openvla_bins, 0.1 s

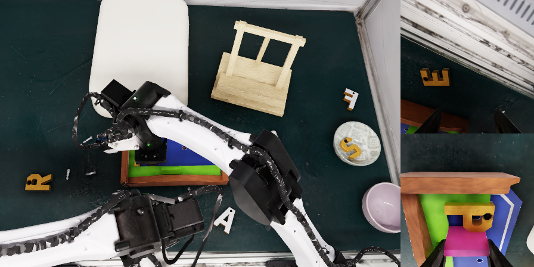R -112 45 848, -6 39 92, -4 -92 39, 47. L -106 219 724, -6 38 92, -88 41 -23, 63. Camera 860, 7 -38 -92

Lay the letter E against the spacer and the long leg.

129 129 128 127 129 128 1 128 128 128 128 128 128 172
